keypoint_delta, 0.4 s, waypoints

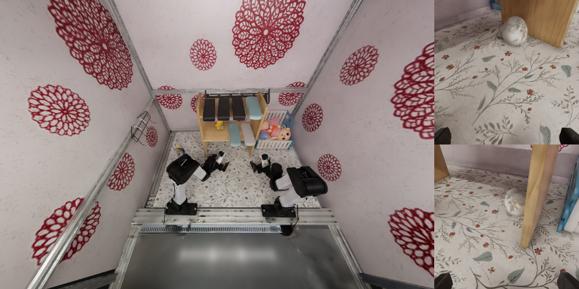R 277 792 477, -41 27 87, 90 1 43, 91. L 32 815 507, 62 36 70, 73 4 -68, 91. Camera 878, -2 78 63, 100 2 0

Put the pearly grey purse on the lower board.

R500500500500500500500500500 L511524560524485435563488480
